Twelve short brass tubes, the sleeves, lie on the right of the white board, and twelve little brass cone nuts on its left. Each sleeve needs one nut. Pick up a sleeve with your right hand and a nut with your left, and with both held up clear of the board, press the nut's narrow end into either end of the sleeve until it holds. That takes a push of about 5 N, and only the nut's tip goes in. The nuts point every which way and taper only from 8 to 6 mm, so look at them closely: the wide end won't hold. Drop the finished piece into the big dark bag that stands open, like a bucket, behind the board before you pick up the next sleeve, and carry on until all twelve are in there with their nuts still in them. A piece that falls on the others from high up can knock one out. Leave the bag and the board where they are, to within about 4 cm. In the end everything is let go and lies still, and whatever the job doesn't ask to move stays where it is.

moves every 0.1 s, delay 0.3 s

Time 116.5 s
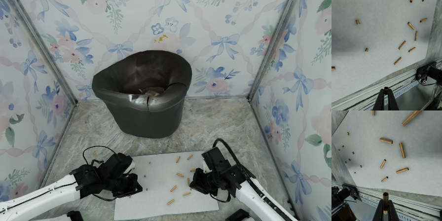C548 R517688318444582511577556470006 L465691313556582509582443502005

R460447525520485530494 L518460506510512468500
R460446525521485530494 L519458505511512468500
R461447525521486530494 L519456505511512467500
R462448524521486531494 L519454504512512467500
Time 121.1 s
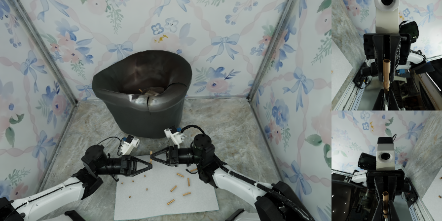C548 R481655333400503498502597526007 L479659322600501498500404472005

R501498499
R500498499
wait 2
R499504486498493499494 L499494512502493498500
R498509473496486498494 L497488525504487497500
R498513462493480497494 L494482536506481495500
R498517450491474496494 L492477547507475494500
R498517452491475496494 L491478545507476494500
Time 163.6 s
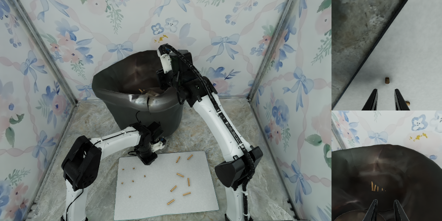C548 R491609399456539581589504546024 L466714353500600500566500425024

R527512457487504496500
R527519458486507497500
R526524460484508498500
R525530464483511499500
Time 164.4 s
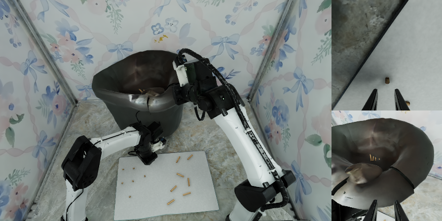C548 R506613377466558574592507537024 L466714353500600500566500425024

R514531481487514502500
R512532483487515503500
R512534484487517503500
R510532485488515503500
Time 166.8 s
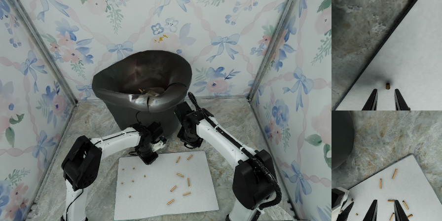C548 R519681363499597523585513448024 L468715354502600503567500425024

R505542492485515502500 L496513494497499503500
R505539491487513501500 L497512494497499503500
R504533490489510501500 L498509496
R503527490491507500500 L499505498
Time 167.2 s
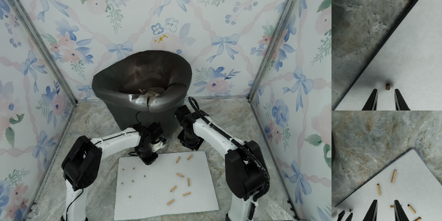C548 R520693364498599512576509436024 L467716354502600502567500426024

R504523491492506500500
R505521490493505499500
R506520489493505499500
R505518489493504499500
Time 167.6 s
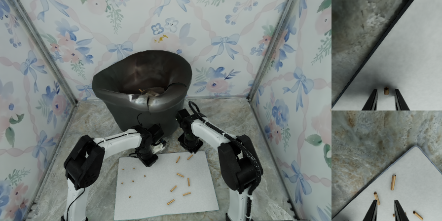C548 R520702364497600505571506429024 L467718353500600500568500427024

R505518490493504499500
R506518489492504499500
R506517488492504498500
R506514488493503498500
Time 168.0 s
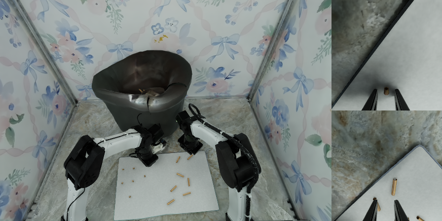C548 R520705364496600504569506427024 L467718353500600500568500427024

R506511488493502498500
R506509488494502498500
R506508487494502498500
R507508487493502498500
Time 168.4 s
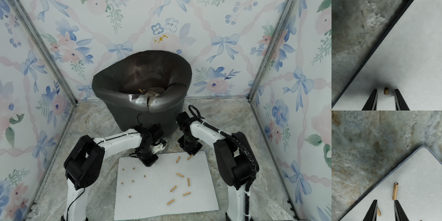C548 R520708364495600503567505426024 L467718353500600500568500427024

R507508487493502498500
R506507488494502498500
R505505490495501498500
R503503493497500498500
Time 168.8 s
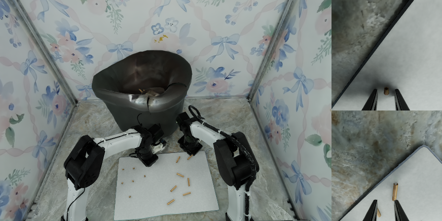C548 R520708364495600502567505426024 L467718353500600500568500427024

R501500497
hold
hold
hold
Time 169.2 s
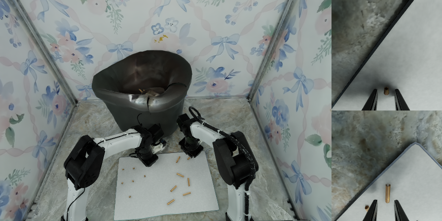C548 R522710362497600498566500425024 L467718353500600500568500427024

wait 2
R500503502500501500500
R501506502
R501508502
R500509502
R500510502
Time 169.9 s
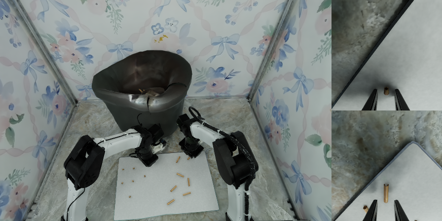C548 R522710361497600497566499425024 L467718353500600500568500427024

R500511502
R500508503
R499505504
R499502504
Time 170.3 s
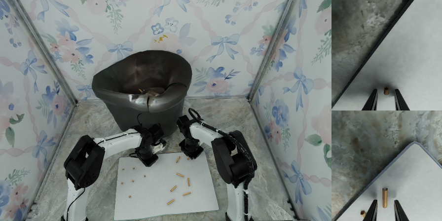C548 R522713361498600496566498425024 L467718353500600500568500427024

R500502503
R500502502
R500502502
R500501502
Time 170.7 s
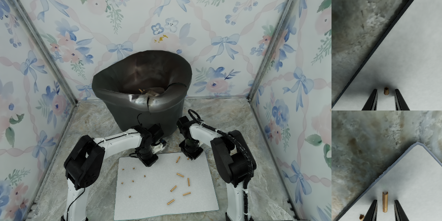C548 R522714361498600496566498425024 L467718353500600500568500427024

hold
hold
hold
hold
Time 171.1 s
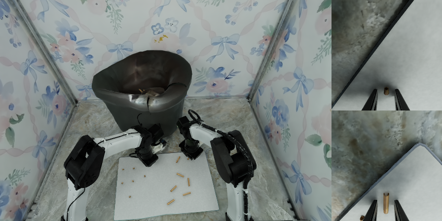C548 R522714361497600497566499425024 L467718353500600500568500427024

hold
hold
R500500499500501500475 L500500500500500500482
R500500499500501500475 L500500500500500500482
R500500500500501500492 L500500500500500500491
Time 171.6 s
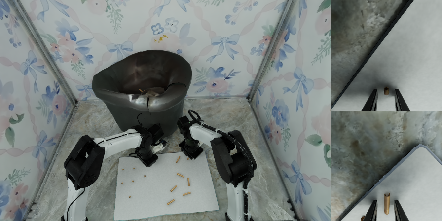C548 R522714361497600497566500424024 L467718353500600500568500427024

R500499501501500500494
R500499501501500500494
R500499500500500500494
R496481498504496506494 L500478495498499493500
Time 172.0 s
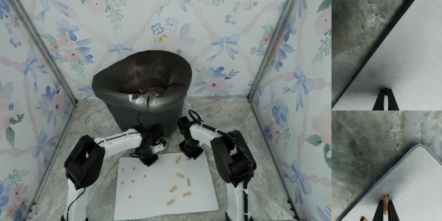C548 R522715361497600497565499424006 L467718353500600500568500427005

R492463495508492512494 L500456490496497487500
R487452492512489518494 L501439481495496480500
R482445493516486521494 L503423475494494474500
R478450493517485523494 L506422471495494470500
R477458491515484523494 L508429468493493469500
R476463491515483523494 L508442467491493470500
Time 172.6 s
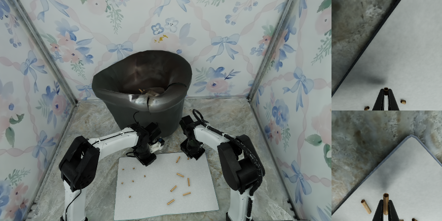C548 R521707359488599502568510427006 L466712350507600496569493428005

R475463492516483523494 L509449470491493470500
R473461492517483524494 L511452473492494469500
R471459493518483524494 L513453476493494468500
R471458493519483525494 L516452480494494466500
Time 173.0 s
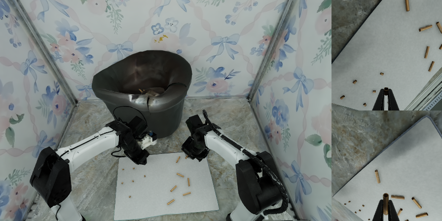C548 R518697354468594512572532438006 L466695342531595492570472434005

R470458493519483525494 L517453483495493466500
R470458493519483525494 L518454484496493465500
R470456493520482525494 L518453485497494465500
R470455493521482525494 L517453487497494464500
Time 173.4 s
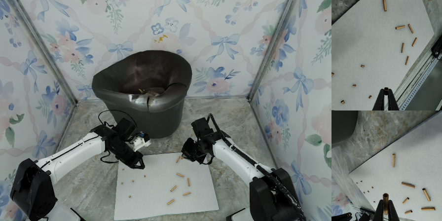C548 R512689350448584517570553452007 L466688334552584486566450444005

R470454493521482526494 L517452489498494464500
R469453493522483526494 L516452489498494464500
R468452492522483526494 L516450489498495464500
R468451491523482527494 L516448491499495464500
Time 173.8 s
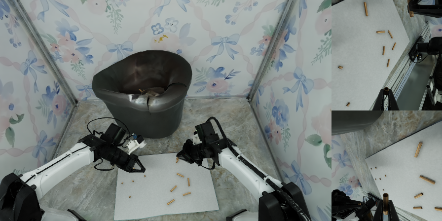C548 R506682346430569519562572468007 L468683328572568486556431455005

R468449491523482527494 L516447492500495464500
R467448488523482527494 L516444493501495464500
R467446486523482527494 L516441493502496464500
R467444484523482528494 L519435497503496464500
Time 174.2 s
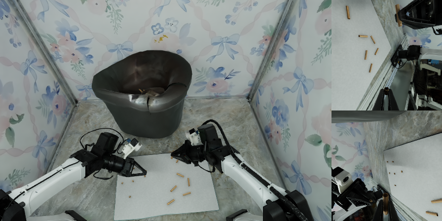C548 R500675345415550518548586485007 L471679324588546490541415467005

R467443483524482528494 L522430499504497464500
R471449484521485524494 L517436500506499471500
R477458486518488519494 L509446502508499478500
R483465487515491515494 L502457500509500485500
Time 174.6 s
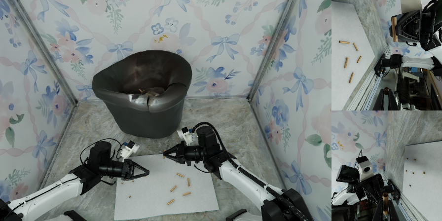C548 R491668342405529512529596503007 L476673322597523497521405478005

R487470488513492512494 L500466497509501489500
R489475489511493510494 L499474495508501492500
R490478489510493509494 L499477495508502493500
R490480489510494508494 L499480495508502494500
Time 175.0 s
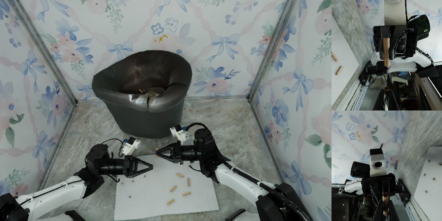C548 R485661340401513506513598515007 L479665324600507500507402479005

R490481488510494508494 L498484495507502495500
R492482489509495506494 L499489496505502497500
R495485492508496505494 L499495497
R497486493507496504494
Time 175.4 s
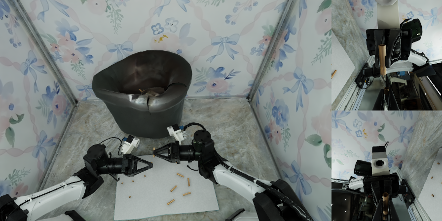C548 R482658338400507503508598519007 L479660324600502500502403475005

R497487494507497504494
R497488494506497504494
R497488494506497504494
R498490494505497503494
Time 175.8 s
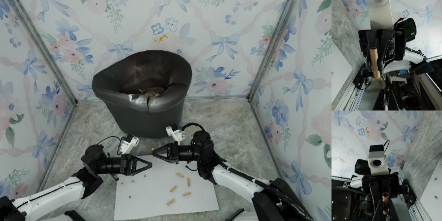C548 R481657338400505502506598521007 L479658323600500498500404472005

R498493496504498502494
R499496497
R500497499
R500499500
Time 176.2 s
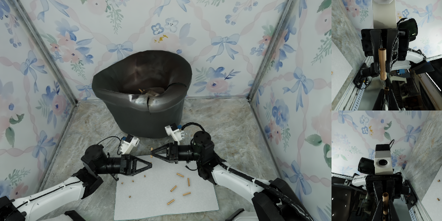C548 R481655337400503500503597524007 L479658322600500498500404472005

hold
hold
R500500498
R500501495
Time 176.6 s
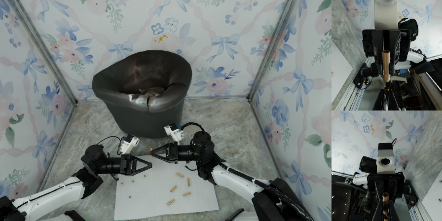C548 R481654336400502499502597526007 L479658322600500498500404471005

R500501495
R501501496
R501499498
R501498499
R501499499
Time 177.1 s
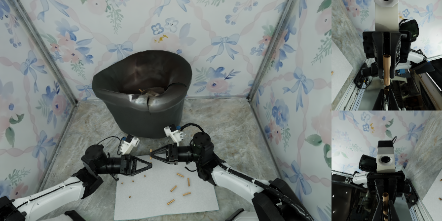C548 R480655335400502498502597525007 L479659322600501498500404472005

R502498499
R501499499
hold
hold
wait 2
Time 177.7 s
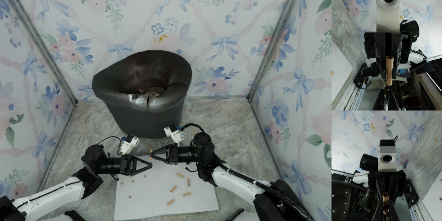C548 R480654334400502499501596526007 L479659322600501498500404472005

hold
hold
R500502498
R500504495
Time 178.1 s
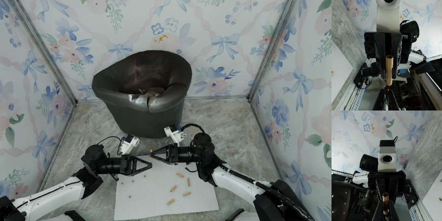C548 R480654334400502499501596526007 L479659322600501498500404472005

R500503496
R500500497
hold
hold
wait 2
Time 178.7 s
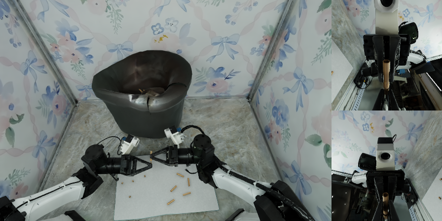C548 R480655333400502499502597526007 L479659322600501498500404472005

R499504487498493499494 L499494513502493498500
R498509474496486498494 L497488525504486497500
R498513462493480497494 L495482535506481495500
R499516451491474496494 L492476545507475494500
R499516453491475496494 L492476543507477494500
R499516454491475496494 L492477542507477494500
R499516454492475496494 L492477542507477494500
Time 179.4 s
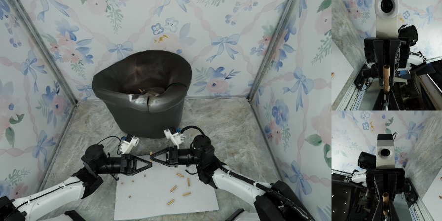C548 R480655333400502498502597526007 L479659323600501500501404472005

R499513464493481497494 L495481533506483495500
R499510472495486497494 L497485526504487496500
R499508477496489498494 L498488521503490497500
R499506482497491498494 L498490516503492498500
R499504485497492499494 L499492512502494498500
R499504488498494499494 L499494509502495499500
R499503491498495499494 L499495507501497499500
